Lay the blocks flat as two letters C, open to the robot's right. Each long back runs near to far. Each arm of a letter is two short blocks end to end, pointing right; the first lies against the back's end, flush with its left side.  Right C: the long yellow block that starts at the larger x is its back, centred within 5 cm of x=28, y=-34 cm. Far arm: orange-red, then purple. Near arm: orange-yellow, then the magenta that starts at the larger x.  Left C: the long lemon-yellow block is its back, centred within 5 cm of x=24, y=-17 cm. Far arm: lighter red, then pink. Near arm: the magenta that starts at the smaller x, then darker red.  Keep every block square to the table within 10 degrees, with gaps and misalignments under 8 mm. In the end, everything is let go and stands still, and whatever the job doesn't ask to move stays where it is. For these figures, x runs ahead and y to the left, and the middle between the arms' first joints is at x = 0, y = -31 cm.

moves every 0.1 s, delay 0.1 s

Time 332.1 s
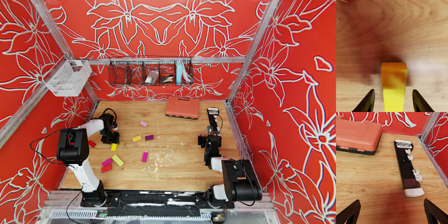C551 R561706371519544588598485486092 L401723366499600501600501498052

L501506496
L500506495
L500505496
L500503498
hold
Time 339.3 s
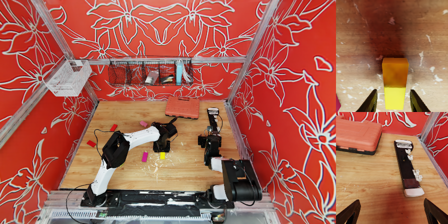C551 R561706371519544588598485486092 L485719349498600499600501499045

L485462508501495499500
L472468514501490499500
L451473525502482498500
L434478535502475498500
L424481539503471498500
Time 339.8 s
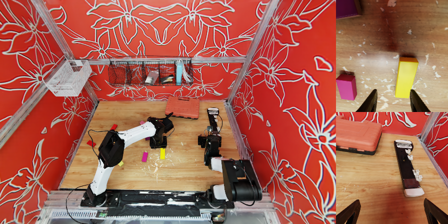C551 R561706371519544588598485486092 L473715354497600496599504512045

L426483543504470497500
L429484542505470497512
L430484542505470497512
L429484541505470498519
L428484540505471498513
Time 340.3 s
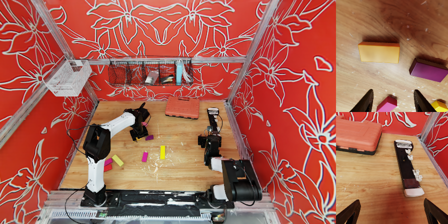C551 R561706371519544588598485486092 L442714371498600496585504552061

L428485541505471499519
L429486543505471499512
L428494541502471499507
L426502537500470500500
L429506533498471500500
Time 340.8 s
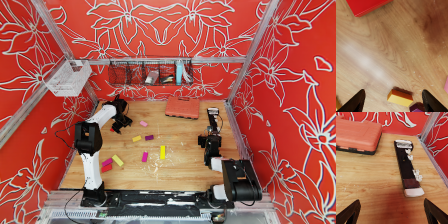C551 R561706371519544588598485486092 L413712390500600501558499581080

L432505530498472500500
L448503522499478499500
L462502514499484499500
L481500503498490499500
L492499501498495499500
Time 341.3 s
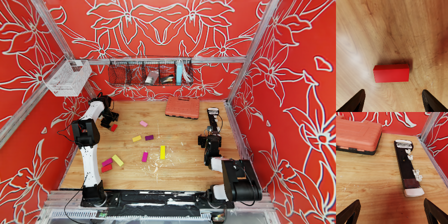C551 R561706371519544588598485486092 L391716400500600501534499594080

L498497498499497499500
L499496499
L500496499
L500496499
L500496500
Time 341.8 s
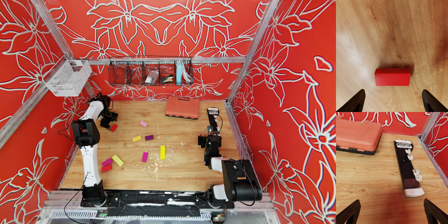C551 R561706371519544588598485486092 L391716400500600500532500595080

L500496500
L500497501
hold
hold
hold
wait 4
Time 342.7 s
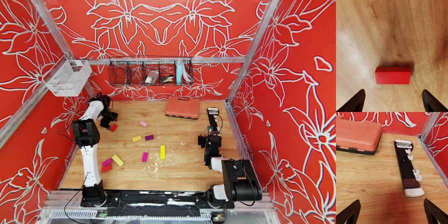C551 R561706371519544588598485486092 L391716400500600500531500595080

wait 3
L498503502
L498507504502500501500
L498513504
L498521503
L498523500
L499522500
L499517500500500501500
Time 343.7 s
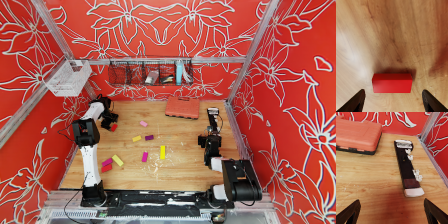C551 R561706371519544588598485486092 L391721400500600500531500595080

L499512500
L499508500
L499509498
L499507497
L499506498
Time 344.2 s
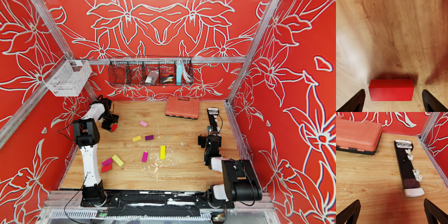C551 R561706371519544588598485486092 L391723401500600501531499595080

L499506498
L499506498
L499506497
L499505497
L499502499
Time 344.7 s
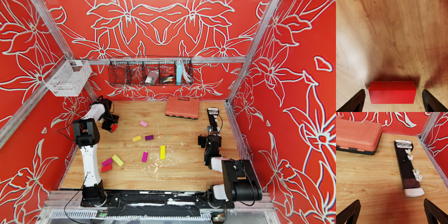C551 R561706371519544588598485486092 L391724400500600500531499595080

hold
hold
hold
hold
hold
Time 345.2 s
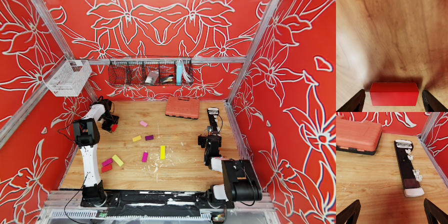C551 R561706371519544588598485486092 L391724400500600500531500595080

L500499501500501500465
L500499501500501500465
L500498501500501499479
L500498500500500499487
L500496499499500499487
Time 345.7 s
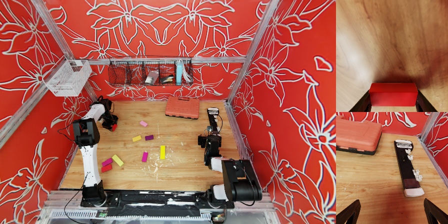C551 R561706371519544588598485486092 L391724400499600501531499595058

L501495498499500499487
L502486498499501499490
L504479497
L519471492499507500490
L533467486499512500490
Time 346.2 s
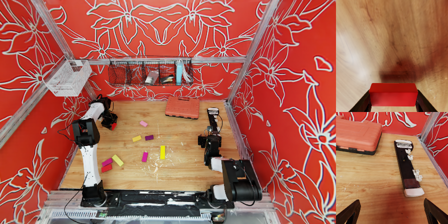C551 R561706371519544588598485486092 L391719401499600501531499595058

L557467477498521500490
L577461473500529500490
L587465470502533499490
L588474469502535499490
L584484469502534499490
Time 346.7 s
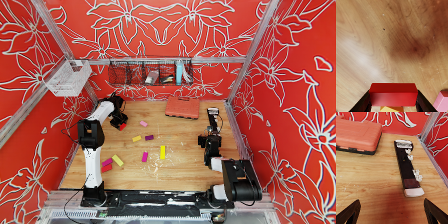C551 R561706371519544588598485486092 L419711391499600498562502579058

L583490471502534499490
L583491472502533499490
L584489473503534498490
L585487473503534498490
L585487474503534497490
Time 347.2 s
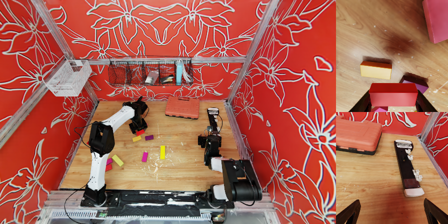C551 R561706371519544588598485486092 L453710378498600499590502544058

L582493475502533498490
L578505472499532500490
L563514473497527502490
L549516477496522502490
L527516483497514502490
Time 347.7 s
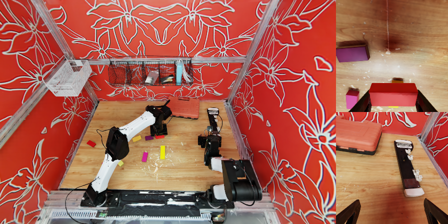C551 R561706371519544588598485486092 L485710368501600502600499505058

L511515491498508501490
L501515495498504501490
L501517497498503500490
L502514498
L503513498
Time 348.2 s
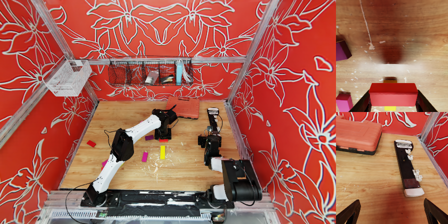C551 R561706371519544588598485486092 L487714366499600501600501499058

L503510498
L503507498
L502506498
L502506497
L501506497
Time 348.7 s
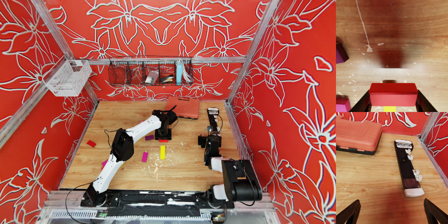C551 R561706371519544588598485486092 L487715367499600501600501499058

L501506497
L501505497
L502503498
L502502498
hold
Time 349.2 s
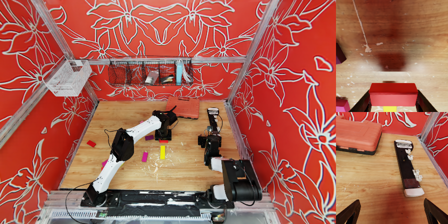C551 R561706371519544588598485486092 L487717366500600500600500498058

hold
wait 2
L501503500
L503506500501500500490
L502511500
L502514500
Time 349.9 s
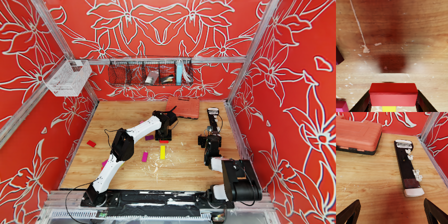C551 R561706371519544588598485486092 L487718366500600500600500498058

L501513501
L503511502
L503509500
L504507499
L505504498
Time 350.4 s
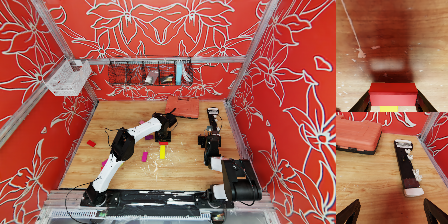C551 R561706371519544588598485486092 L487723366500600499600500498058

L506502497500499500490
L505501497
L503501497
L503500499
L503498500
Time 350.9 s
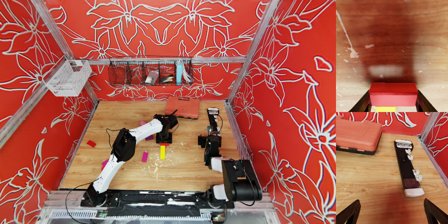C551 R561706371519544588598485486092 L488724365500600499600500497058

L503497501
L503498500
L503497501
L502498500
L501498501
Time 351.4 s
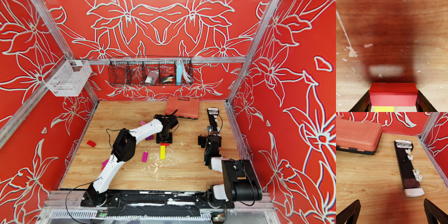C551 R561706371519544588598485486092 L489724365500600500600500499058

hold
hold
hold
hold
hold
L499500500500500500517
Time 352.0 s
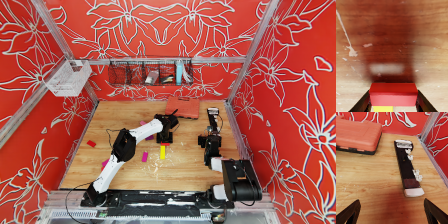C551 R561706371519544588598485486092 L489723365500600500600500499058

L500499500500500500517
L500497500500500500514
L500494500
L500488500
L499483499
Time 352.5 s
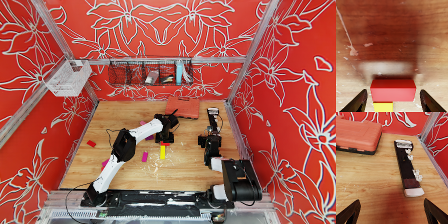C551 R561706371519544588598485486092 L489722365500600500600500499073

L498478499500501500500
L496475499500502501500
L490475501501511501500
L484477503502519501500
L472483507504533501500
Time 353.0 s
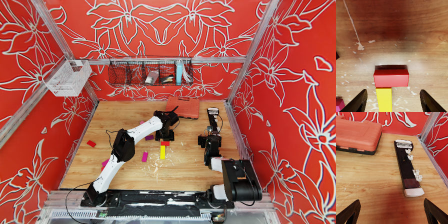C551 R561706371519544588598485486092 L489716365500600500600500492073

L462482513506543500500
L457479520509552497500
L461477527512557493500
L464481528513561492493
L467486527512563491493
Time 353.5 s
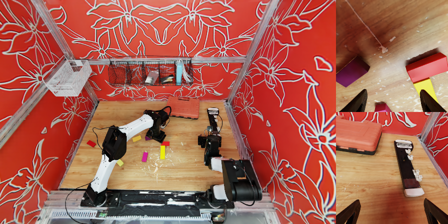C551 R561706371519544588598485486092 L471716368500600499582500442072

L470490524511562491487
L472491522510560490491
L480490518509550491487
L488488514508541491491
L498486509507529492495
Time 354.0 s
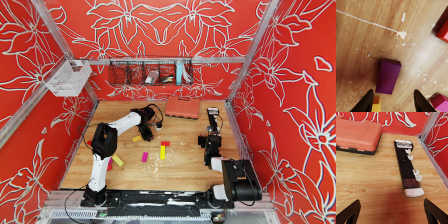C551 R561706371519544588598485486092 L457719376507600500534497406052

L503486505506519493500
L505486502505511494500
L504486502505506495500
L503486502504504495500
L503485502504503495500
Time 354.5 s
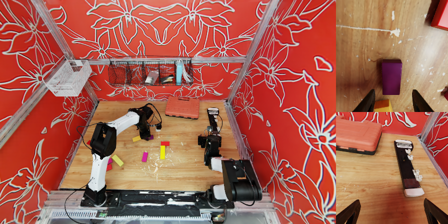C551 R561706371519544588598485486092 L457719376510599500520498402051

L503485503504502496500
L501489503503501497500
L500496502
L499502500
L499504499
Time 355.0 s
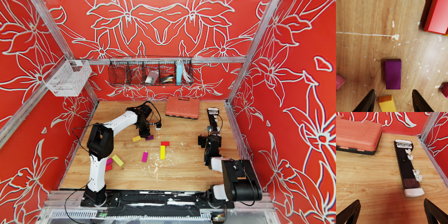C551 R561706371519544588598485486092 L458714377515599504518501402051

L499503499
L500503499
L500503499
L500503499
L500502499
L500502500
L500502500
hold
L501506502500500500500
L501510504501499500500
L502518504
L501525503
L500527502
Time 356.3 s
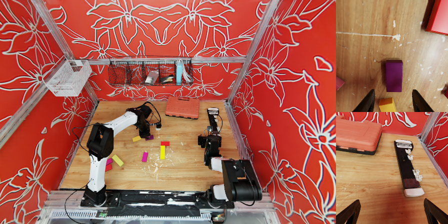C551 R561706371519544588598485486092 L458717378515599505518502402051

L500528501
L500523500
L500518500498499501500
L500512500
L500510500
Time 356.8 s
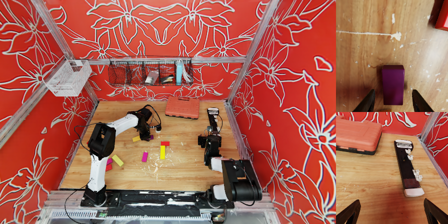C551 R561706371519544588598485486092 L458723377515599504518502402051

L500508501
L500508500
L500508500
L500506501
L500503501
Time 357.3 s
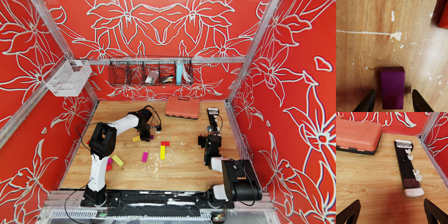C551 R561706371519544588598485486092 L458725377514599503519500402051

hold
L501498502
L501498502
L501498502
L501498502
L501498501
hold
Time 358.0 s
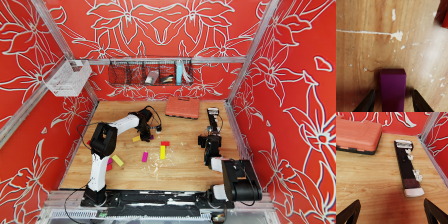C551 R561706371519544588598485486092 L458725377514599503519500402051

hold
hold
L500499500500500500463
L500499500500500500463
L500498500500500500480
L500498500500500500487
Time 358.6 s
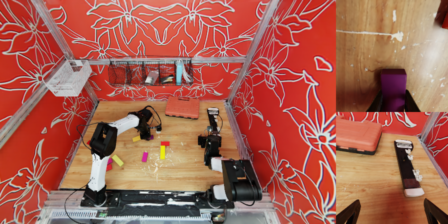C551 R561706371519544588598485486092 L458725377514599503519500402028

L500493500500500500487
L500488499500500500487
L501476498
L502465496
L518457491500503500490
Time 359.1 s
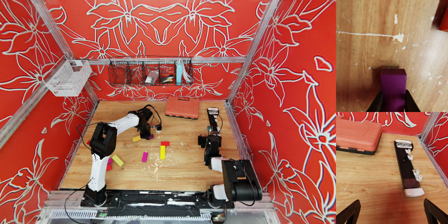C551 R561706371519544588598485486092 L459721378514599503519500402028

L532454485501505500490
L557462476501509500490
L574475467499511501490
L581491464498511502490
L579509464496510504490
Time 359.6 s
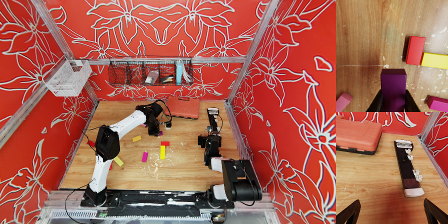C551 R561706371519544588598485486092 L484705372520598506506505400028

L559520469495506506490
L544521476496504506490
L519520486497501506490
L504518495498499505490
L495518498498498504490
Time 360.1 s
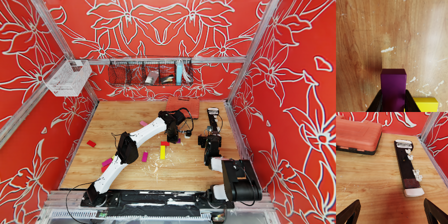C551 R561706371519544588598485486092 L505712363518598501497501400028

L495518500499499503490
L495519500500499503490
L496516501
L498510502
L499504503
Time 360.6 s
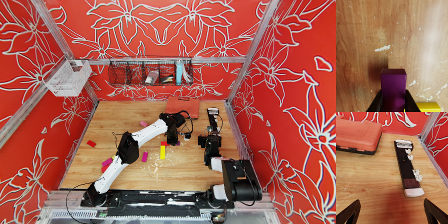C551 R561706371519544588598485486092 L504717362515599499498500400028

L499502503
L497503502
L497503501
L497502501
L498499501
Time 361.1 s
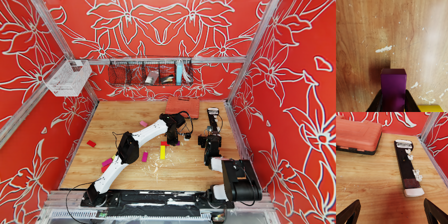C551 R561706371519544588598485486092 L504718362514599500498500400028

L500497501
L500497500
L500496500
L501496500
L501495500
L501495500
L501498501
L502501503
L502506503
L502510503
L501513503
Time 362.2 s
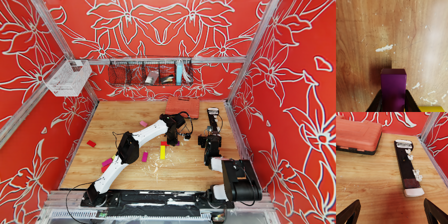C551 R561706371519544588598485486092 L504719363515599501498501400028

L499516502
L498513503
L497509505
L497506506
L496505507
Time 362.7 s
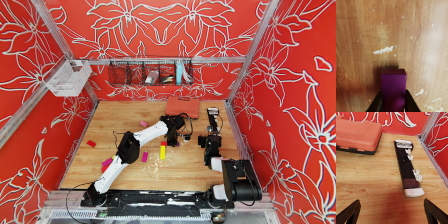C551 R561706371519544588598485486092 L503723363514599501499501400028

L496503506
L497503505
L498503503
L498502502
L499502501
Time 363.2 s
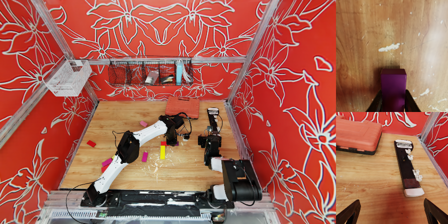C551 R561706371519544588598485486092 L502723365515599501500501400028

L499502501
L499502501
L499502501
L499502500
L500502499
L500502498
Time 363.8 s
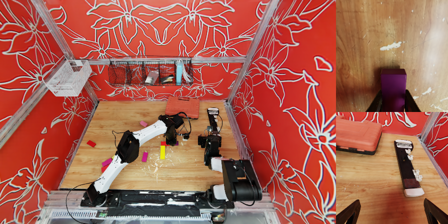C551 R561706371519544588598485486092 L502723365515599501499502400028

L501501499
hold
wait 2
L501500499499500500517
L501500499499500500517
L500497499499500500514
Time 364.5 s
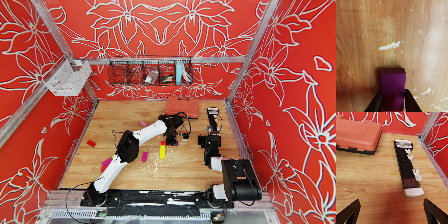C551 R561706371519544588598485486092 L502723365515599501498501400043

L500495500
L499488499
L499483499
L496478499
L494476498
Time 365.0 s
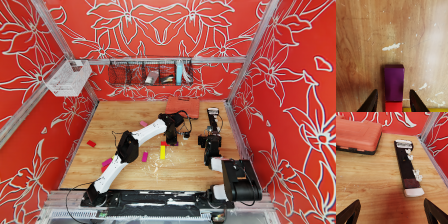C551 R561706371519544588598485486092 L503717366517599502498502400044

L479480500498497504500
L466484502498494505500
L443489506498489506500
L429486511500486506500
L423483518503484505500
